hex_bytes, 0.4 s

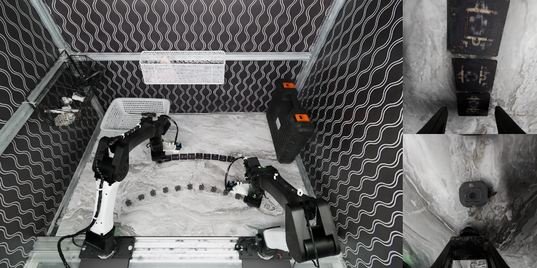R 219 847 305, 4 100 -1, 39 0 92, 37. L -219 854 535, -6 100 -1, 22 0 -98, 56. Camera 879, 0 78 63, 100 0 0

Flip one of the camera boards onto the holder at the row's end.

7E07C28248347E97FEA847E58308237FA7FC80061A
